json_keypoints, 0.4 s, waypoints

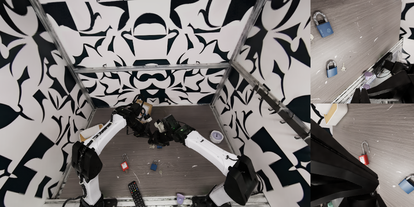R 273 8 212, 9 73 -68, 12 -69 -72, 31. L 307 13 215, -18 -65 -74, -19 -71 68, 4. Camera -62 -17 877, 70 0 -72, -2 -100 -2
{"right": {"points": [261.6, -79.7, 293.8, 269.7, 25.1, 230.6, 275.8, -10.1, 193.8]}, "left": {"points": [328.4, 91.1, 303.0, 305.1, 4.2, 222.7, 309.7, 21.2, 206.6]}}

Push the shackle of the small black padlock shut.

{"right": {"points": [248.4, -82.8, 290.6, 261.1, 11.2, 216.5, 263.7, -2.5, 202.2]}, "left": {"points": [338.7, 89.5, 300.8, 310.2, 3.5, 221.4, 313.1, 17.7, 207.6]}}
